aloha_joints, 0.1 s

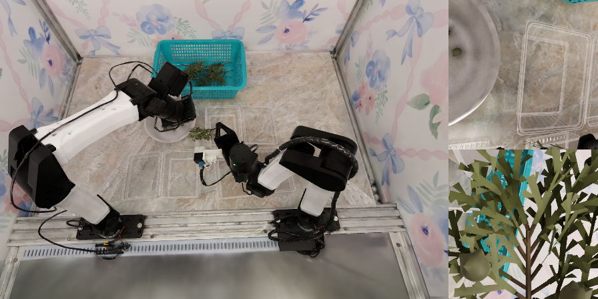R joints 60 97 20 72 40 -99, 278 -43 136, 94 33 -8, 0 23 97, 7. L joints -41 89 75 -46 -2 -50, 298 53 172, 39 -32 -87, 9 -92 38, 25. Camera -169 -39 838, 46 -2 -89, -4 -100 0
[-0.709, 1.556, 1.317, -0.802, -0.032, -0.874, 0.27, 1.047, 1.694, 0.347, 1.256, 0.699, -1.729, 0.07]

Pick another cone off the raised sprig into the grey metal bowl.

[-0.845, 1.487, 1.329, -0.837, -0.102, -1.108, 0.26, 1.047, 1.694, 0.347, 1.256, 0.699, -1.729, 0.00]
